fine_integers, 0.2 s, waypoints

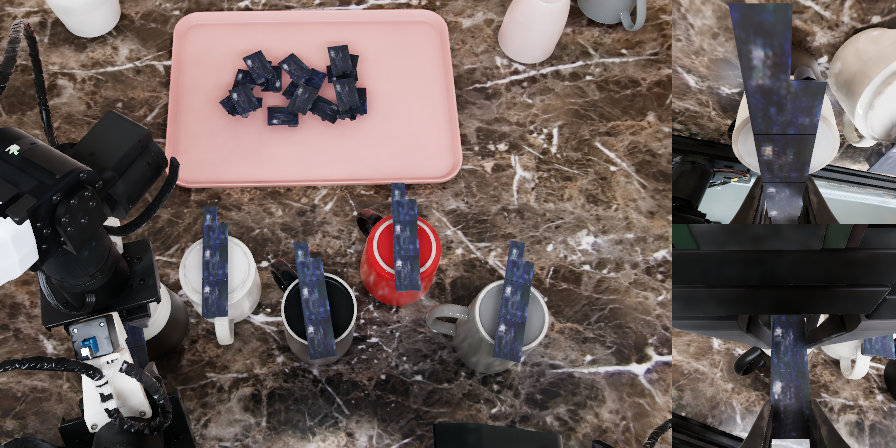R 111 173 117, 69 19 -70, 28 -96 1, 26. L 168 189 120, -16 -5 -99, 28 -96 0, 25. Camera 5 -9 787, 38 -1 -93, 1 -100 2
11115,17297,11738,-27764,-3964,-11777,2559,16784,18938,12049,30751,4438,-2565,2536

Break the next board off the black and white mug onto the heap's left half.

10926,17350,12545,-27035,-3753,-12921,0,16683,18946,12599,30754,4439,-2574,0
